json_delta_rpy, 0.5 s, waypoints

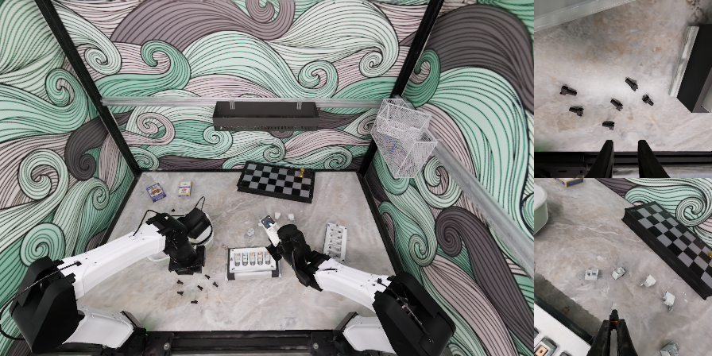R 307 -91 130, 77 39 -51, 57 -78 26, 7. L 188 155 104, -2 -9 -100, 13 -99 9, 22. Camera -123 -65 854, 69 -1 -72, 0 -100 1

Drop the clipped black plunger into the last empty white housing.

{"right": {"position": {"x": -27.2, "y": 41.9, "z": 2.1}, "rotation": {"roll": -0.7, "pitch": 16.5, "yaw": -12.4}, "grip": 0.00}, "left": {"position": {"x": -19.1, "y": 40.0, "z": -7.1}, "rotation": {"roll": 5.3, "pitch": -1.0, "yaw": -7.3}}}
